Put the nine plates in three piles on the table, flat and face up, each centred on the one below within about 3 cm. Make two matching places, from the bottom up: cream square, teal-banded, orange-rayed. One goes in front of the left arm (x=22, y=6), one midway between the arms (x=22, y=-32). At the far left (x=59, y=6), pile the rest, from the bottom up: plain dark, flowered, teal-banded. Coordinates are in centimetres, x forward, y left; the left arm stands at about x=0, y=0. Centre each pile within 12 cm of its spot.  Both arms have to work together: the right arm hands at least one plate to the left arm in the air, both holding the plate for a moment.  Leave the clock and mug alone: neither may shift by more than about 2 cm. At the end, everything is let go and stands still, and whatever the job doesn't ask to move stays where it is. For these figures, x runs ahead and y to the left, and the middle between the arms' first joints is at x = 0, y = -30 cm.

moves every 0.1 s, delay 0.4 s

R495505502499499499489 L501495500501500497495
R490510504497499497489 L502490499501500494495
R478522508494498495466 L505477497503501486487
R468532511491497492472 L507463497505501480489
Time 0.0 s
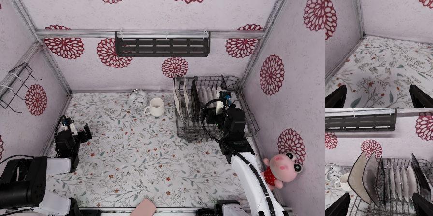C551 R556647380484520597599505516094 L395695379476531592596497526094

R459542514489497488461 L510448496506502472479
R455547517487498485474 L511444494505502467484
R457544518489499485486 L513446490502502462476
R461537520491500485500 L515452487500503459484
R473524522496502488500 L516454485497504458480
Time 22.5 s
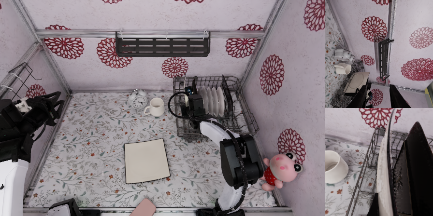C551 R537683409491552585597487519008 L411622364525520595503402520036

R491472495
R487459492
R483445488
R478431483504499501493
R472415475507499502493
R470400471510499504493
R461389466517496504493
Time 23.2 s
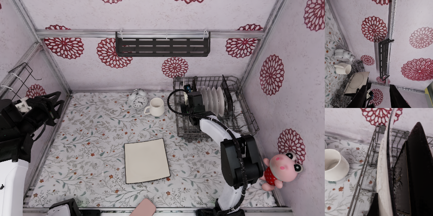C551 R536681408492557581597486520008 L411622364525520595503402520036

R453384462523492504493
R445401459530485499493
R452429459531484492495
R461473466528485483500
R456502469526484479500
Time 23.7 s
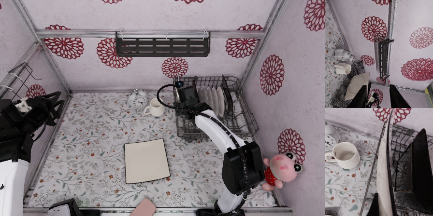C551 R524667398491564576595481526007 L411622364525520595503402520036

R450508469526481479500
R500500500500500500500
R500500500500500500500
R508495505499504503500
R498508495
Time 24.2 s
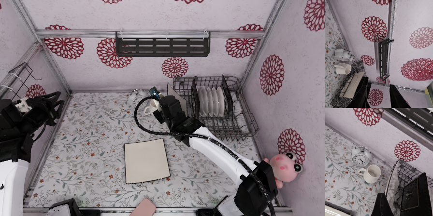C551 R502649382474541587583463543000 L411622364525520595503402520036

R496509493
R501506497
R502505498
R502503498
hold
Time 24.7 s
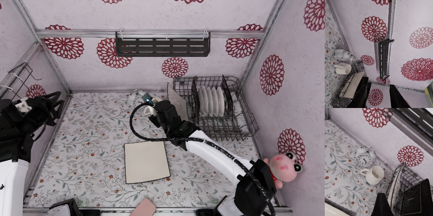C551 R497652380470540587576455547000 L411622364525520595503402520036

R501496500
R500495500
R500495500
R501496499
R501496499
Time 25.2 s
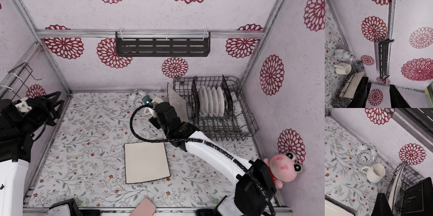C551 R497655379470541586576455548000 L411622364525520595503402520036

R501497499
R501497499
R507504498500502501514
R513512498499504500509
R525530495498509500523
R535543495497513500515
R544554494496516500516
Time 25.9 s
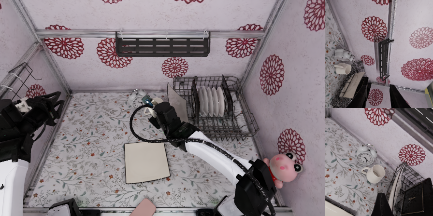C551 R497654379470540586576455547002 L411622364525520595503402520036

R550555496497518501507
R545547503499517502500
R537538509501515503500
R521521516503510503500
R511514520503507503500
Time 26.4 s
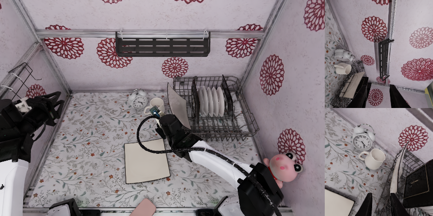C551 R505668375479545586579456543029 L411622364525520595503402520036

R505510516501504501500
R503508510
R503505506
R502505505
R503506505
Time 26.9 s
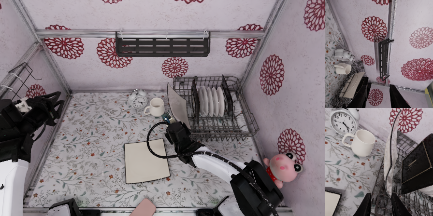C551 R518683376492546588585457530032 L411622364525520595503402520036

R503506505
R502506504
R501503503
R500499502
R499497502
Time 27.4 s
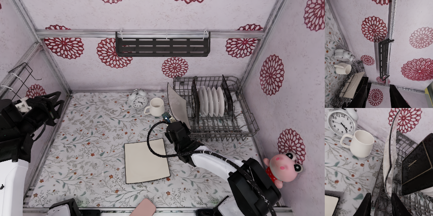C551 R519684378493545589586457529032 L411622364525520595503402520036

R499497502
R499497501
hold
hold
hold
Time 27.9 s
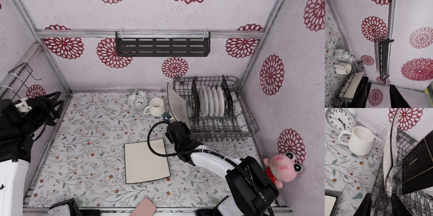C551 R519685379494547588586457529032 L411622364525520595503402520036

R499498508502502498500
R499497516503504496500
R499501526503505496500
R500505532503504496500
R502507529502502497500
R502507523502501497500
R500502512
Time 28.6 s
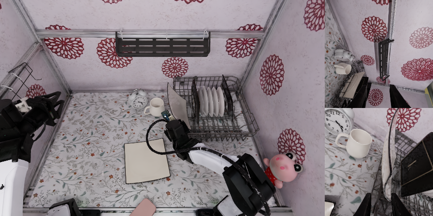C551 R518685382497545589586456526032 L411622364525520595503402520036

R497499506
R497498502
R498499501
hold
hold
